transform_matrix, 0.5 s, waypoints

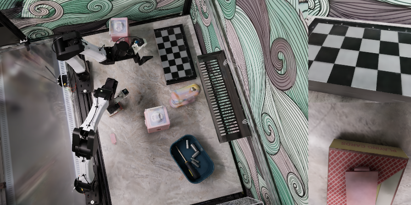R 152 99 55, -1 0 -100, 52 -85 -1, 45. L 385 382 122, 91 24 -34, 26 -97 2, 93. Camera 343 -236 1417, 3 23 -97, 99 -13 0
right matrix: 0.852 0.523 -0.007 0.152 0.523 -0.852 0.003 0.099 -0.004 -0.006 -1.000 0.055; gripper: 0.045
left matrix: 0.328 0.260 0.908 0.385 0.105 -0.965 0.239 0.382 0.939 0.017 -0.344 0.122; gripper: 0.093

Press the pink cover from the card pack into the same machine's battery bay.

right matrix: 0.854 0.520 -0.006 0.151 0.520 -0.854 -0.010 0.097 -0.010 0.006 -1.000 0.034; gripper: 0.046
left matrix: 0.327 0.262 0.908 0.385 0.104 -0.965 0.241 0.382 0.939 0.016 -0.343 0.122
